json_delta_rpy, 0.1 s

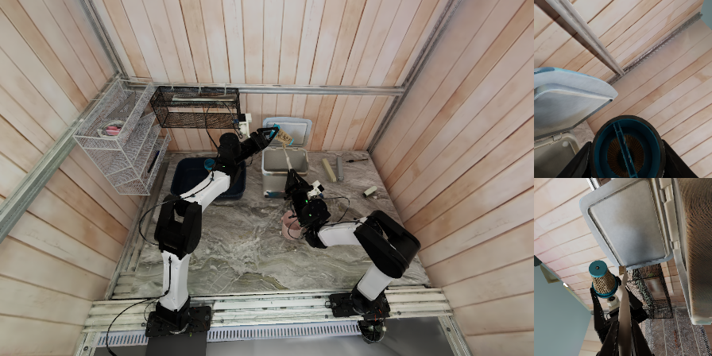R 402 -101 254, 96 16 25, 16 40 -90, 9. L 522 -40 346, 50 -85 18, -57 -16 81, 56. Camera -92 52 865, 61 -8 -79, -9 -100 3

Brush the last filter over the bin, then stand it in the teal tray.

{"right": {"position": {"x": -1.8, "y": -0.5, "z": 4.2}, "rotation": {"roll": 1.3, "pitch": -1.0, "yaw": 0.1}, "grip": 0.00}, "left": {"position": {"x": -4.3, "y": -7.5, "z": -4.0}, "rotation": {"roll": 1.5, "pitch": -0.7, "yaw": -0.4}, "grip": 0.17}}
